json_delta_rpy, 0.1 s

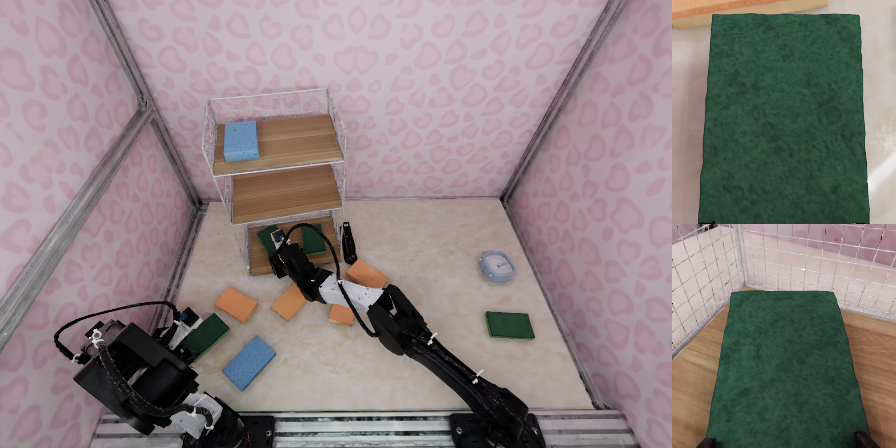R 502 241 25, 78 51 -37, 55 -83 0, 58. L 183 434 48, 39 -35 -85, -65 -76 1, 55. Camera -113 57 894, 64 0 -77, -1 -100 -1

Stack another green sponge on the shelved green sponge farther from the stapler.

{"right": {"grip": 0.86}, "left": {"position": {"x": 1.8, "y": 0.8, "z": -0.1}, "rotation": {"roll": 0.2, "pitch": -0.5, "yaw": 0.0}, "grip": 0.16}}
